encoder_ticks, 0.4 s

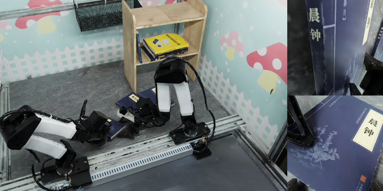R joints 60 106 12 66 -10 -3, 147 10 14, 28 83 -48, 94 -33 -4, 92. L joints -72 57 10 0 -16 -105, 123 84 33, 47 -53 -71, 45 -54 71, 31. Camera -726 236 1018, 70 -28 -66, -36 -93 1
2726,3259,2186,2796,1931,2013,92,1227,2695,2163,2048,1868,851,31

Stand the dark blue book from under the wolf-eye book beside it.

2721,3229,2179,2770,1935,2005,92,1229,2667,2108,2240,1817,887,0
